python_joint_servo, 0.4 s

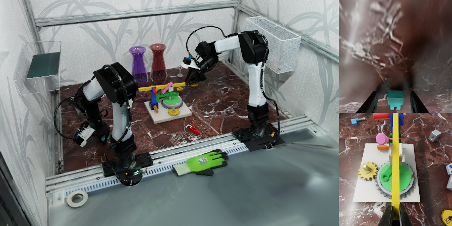R joints 14 106 78 -46 -48 -71, 347 -90 129, -1 76 -65, 100 3 2, 10. L joints 29 81 38 -48 4 -90, 179 388 17, 2 -7 -100, 88 48 -2, 43. Camera -805 397 861, 76 -26 -60, -32 -95 0
right.servo_j([0.250, 1.858, 1.364, -0.801, -0.832, -1.237])
right.gripper.move(0.010)
left.servo_j([0.509, 1.411, 0.671, -0.844, 0.072, -1.564])
left.gripper.move(0.043)

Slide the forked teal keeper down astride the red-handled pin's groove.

right.gripper.move(0.000)
left.servo_j([0.509, 1.407, 0.668, -0.833, 0.060, -1.555])
left.gripper.move(0.044)
